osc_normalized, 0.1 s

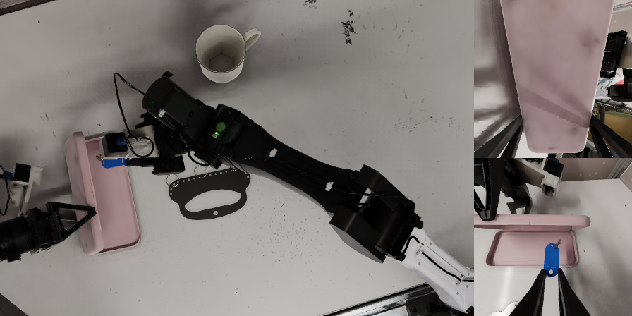R 406 178 72, 5 76 -65, 100 -8 -1, 19. L 331 288 65, 5 -90 -44, -2 -44 90, 90. Camera 189 55 1197, 14 -4 -99, -29 -96 0

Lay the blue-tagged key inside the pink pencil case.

[-0.013, 0.022, -0.026, -0.004, -0.005, -0.001, 0.64, 0.000, 0.000, 0.000, 0.000, 0.000, 0.000, -0.71]
